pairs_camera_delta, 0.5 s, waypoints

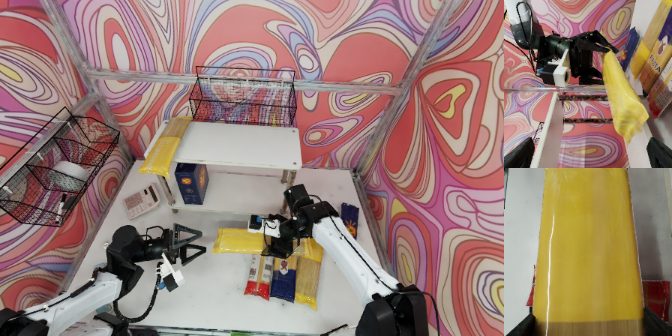R 41 230 718, -61 49 62, 8 -74 67, 76. L -152 216 665, 98 -11 13, -2 68 73, 93. Camera 861, 2 -68 -74

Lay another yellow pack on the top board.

R: position x=-7 y=-17 z=-30 rotation rx=+3.0 ry=-12.3 rz=-4.5 grip=-41 | L: position x=+49 y=+12 z=+6 rotation rx=-1.3 ry=+1.7 rz=+2.7 grip=+1
